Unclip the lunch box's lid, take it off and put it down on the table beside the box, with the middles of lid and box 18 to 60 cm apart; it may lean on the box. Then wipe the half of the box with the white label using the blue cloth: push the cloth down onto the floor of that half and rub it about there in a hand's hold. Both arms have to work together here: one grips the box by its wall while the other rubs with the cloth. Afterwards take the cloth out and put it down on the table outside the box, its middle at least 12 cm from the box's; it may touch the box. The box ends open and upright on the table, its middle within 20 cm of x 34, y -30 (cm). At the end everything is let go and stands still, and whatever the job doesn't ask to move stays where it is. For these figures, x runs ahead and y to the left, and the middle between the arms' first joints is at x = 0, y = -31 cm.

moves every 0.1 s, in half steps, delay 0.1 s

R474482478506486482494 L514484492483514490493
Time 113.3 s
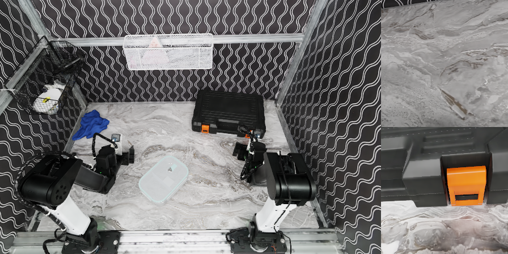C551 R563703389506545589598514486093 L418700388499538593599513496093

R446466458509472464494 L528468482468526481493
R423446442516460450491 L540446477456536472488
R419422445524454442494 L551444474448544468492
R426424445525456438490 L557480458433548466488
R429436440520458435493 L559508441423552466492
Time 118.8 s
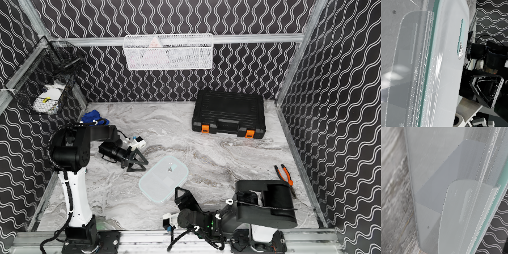C551 R485704333457538582467409525068 L450696357591530470530405494068

R487486522506508515500 L535534530542486485500
R499486513504506509500 L530512544546490488500
R494492516503504505500 L531498541548494487500
R490496523 L530492542546494488500
R489498521 L527492539543496489500
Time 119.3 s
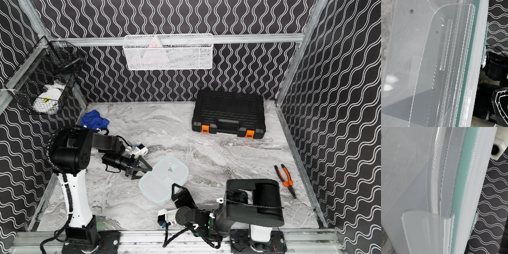C551 R482702335456533583474406523068 L454702354593528476528404497068

R488502518 L526492537541496489500
R489504513 L525490539541498489500
R492510510500500500495 L518494539540498487495
R493510506501500502495 L514498540538500488495
R494510502501498504494 L512500538536500488494
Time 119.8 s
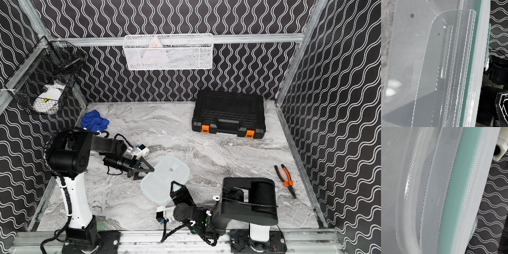C551 R481702338458532585474406523066 L456703353593529479529404495066

R496506501502498506494 L512502538536500487494
R496506499500498506494 L510508539534500487494
R496502499500500508494 L510506537534500487494
R496500499500500508494 L509504535532500488494
R498498501500500508494 L511502534532500488494
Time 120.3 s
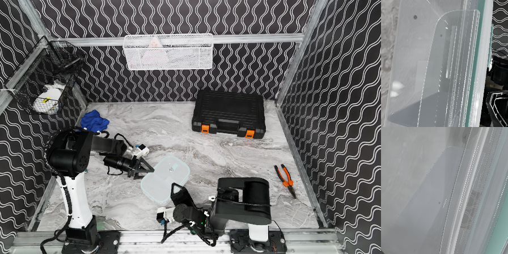C551 R481705338459533585471407523055 L456704354593529479528404493055

R499496502501500510494 L511500534532500488494
R496494501501500510494 L511500534532500488494
R496492501501500510494 L511500534532500488494
R494494500500500508494 L512500532530500488494
R496494499500498506494 L512498530526500489494
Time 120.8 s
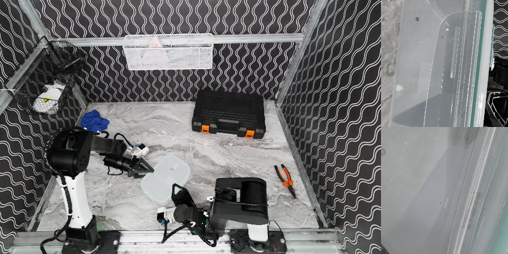C551 R482705338459532585473406522045 L456704355594529481528404490045

R496496499499498504494 L510496524523500492494
R496498499499498502494 L509496518517502494494
R498500499499500502494 L507498513514502496494
R498500499498500501494 L506500507508502498494
R498502501499500498494 L502502501504500499494
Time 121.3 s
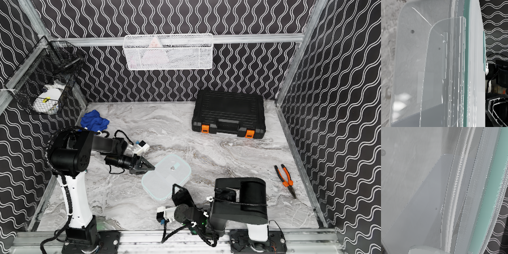C551 R481704338458531585476406522037 L457704358595527483524405481036

R500502500499500498495 L502502499501500502494
R498502501499498498495 L499502498501500502495
R498502501499498498507 L499502498501500502495
L499502498501500502507
L499502496
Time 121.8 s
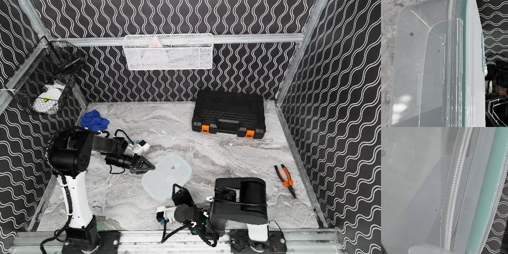C551 R481704338458531585477405523036 L457703359595527484523405480034

L499502496
hold
L499502496
L499502496
L499502496
L499502496
R502502493490498484500 L494504502510502514500
R508504490478498473500 L489506505522502527500
R512506484470498462500 L484506510530500538500
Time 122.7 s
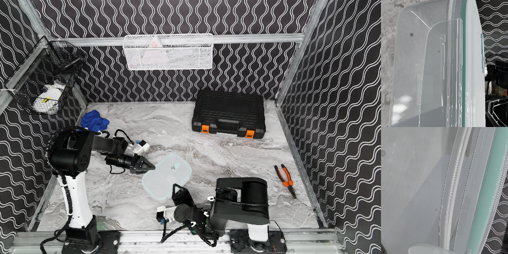C551 R481703338459533585476406524036 L457703359595526484523405480035

R516514483463496454500 L479506514542502549500
R522524482461496446500 L476510521548502556500
R530534480458494441500 L477514523548502558507
R535538476456492435500 L478514518549502560500
R541540475453490432500 L479508516546500558507
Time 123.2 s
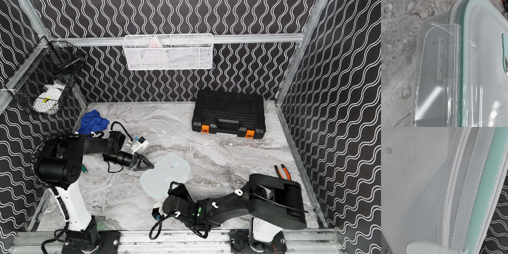C551 R480698338466553578464416541037 L455703360587549491542418463039

R554544494464480441500 L486500518531488541500
R568552509473468451500 L490500519517476527500
R580562521481456458500 L496500518505466513500
R582564530487452460500 L497498521502460508500
R574568530490454461500 L496498524502458506507
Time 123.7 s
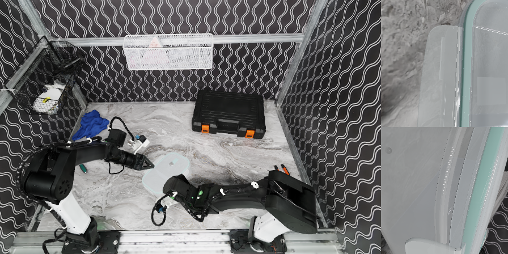C551 R482695343464565567450426545037 L454704362576565506560434455037

R569568525492458463500 L496498524500460506500
R562570515492464463500 L495498522500464506500
R555570498491472465500 L494498518502474506500
R552570493491476465500 L493498514501478504507
R551570489489480466500 L495498514503480503500
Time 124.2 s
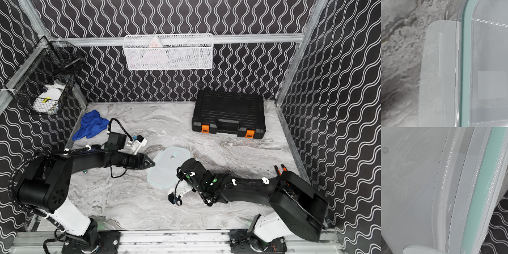C551 R487695352454564561441426533037 L455704365573566519568434468035

R551570489489480466500 L496498516503480505500
R550570487489482466500 L496498516506482507500
R548572485488482468500 L496498516506482507500
R548572485488484468500 L494498516506482507507
R546572486488484468500 L492498517506484507500
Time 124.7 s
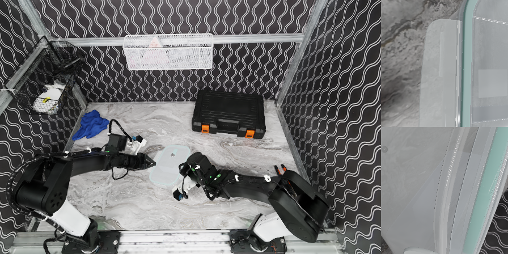C551 R489695356449564558438427527037 L456704365571566524570434475034

R542572481488488468500 L491498515505486505500
R539572475488490468500 L489498515508490506500
R538572471486494469500 L489498515508492506507
R540572471486494469500 L489498515508492506500
R538572471486494469500 L489498515508492506500
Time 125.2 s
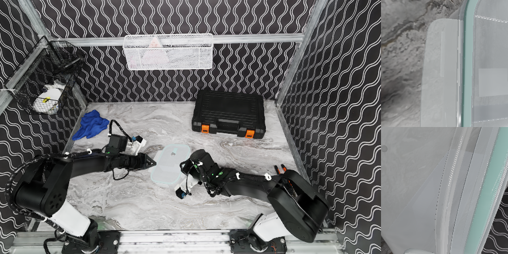C551 R489695357448564556436427524037 L456704365570567525571433478032

R538572471486496469500 L489496515508492506500
R538572471486496469500 L489496515510494506500
R540572471486496469500 L491498513508494506500
R540572471484498469500 L491496513508494506500
R540572471484498469500 L491496513507494504500
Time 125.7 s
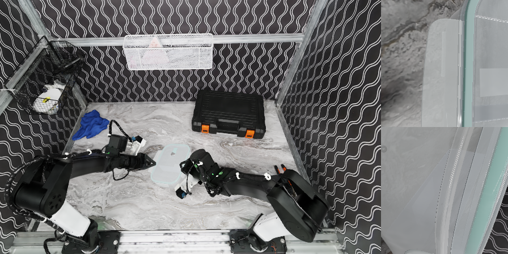C551 R489695358447563557436427523037 L456704365569567526572434478031

R540572471484498469500 L493498512507496504507
R540572471484498469500 L493498512505496503500
R541572469484498469500 L493498512
R541572469484498469500 L494498510502498501507
R541572469482498470500 L496498507
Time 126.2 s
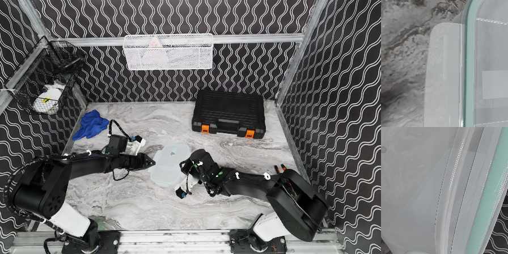C551 R489695358447563557436427522037 L455704366568568529573436477028

R541572469482498470500 L496498507
R539568469482498472500 L497498505502498499507
R539568469482498472500 L497498505
R539568469482498472500 L499498504
R539568469482498472500 L501496502502500499507
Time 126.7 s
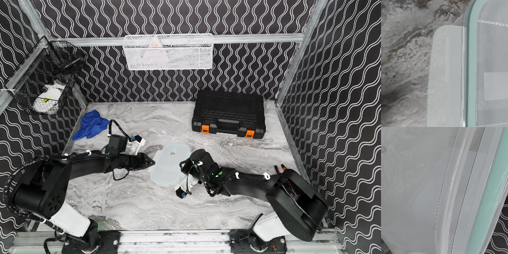C551 R489695358447563557436427522037 L455704367567568529574437478025

R539568467482498472500
R539568467482498472500 L502496501
R539568467482498472500 L502496501499502498507
R539568467482498472500 L502496501
R539568467482498472500 L504496499
